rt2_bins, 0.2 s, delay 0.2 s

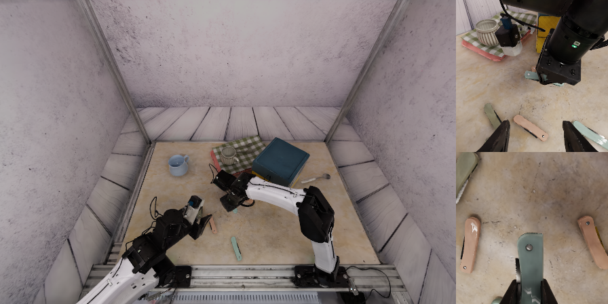R 269 47 97, 20 15 -97, 59 -81 0, 23. L 181 152 197, 68 -57 -46, -62 -78 4, 48. Camera -129 57 903, 66 0 -75, 0 -100 0

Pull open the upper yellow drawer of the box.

0 126 92 155 137 117 131 255 154 97 139 121 116 129 124
